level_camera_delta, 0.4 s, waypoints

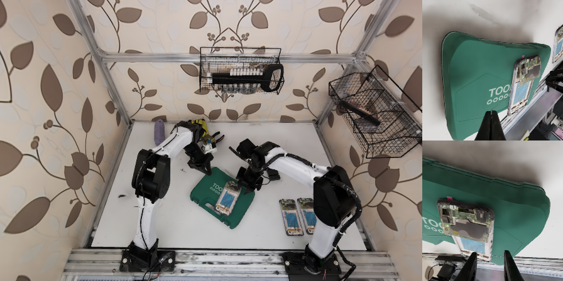R 125 800 387, -29 95 -15, 88 20 -43, 29. L -15 788 464, 47 83 -30, 75 -55 -37, 0. Camera 899, 0 77 63, 100 1 0

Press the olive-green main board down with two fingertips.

R495503514544516526471 L571512470504498498500
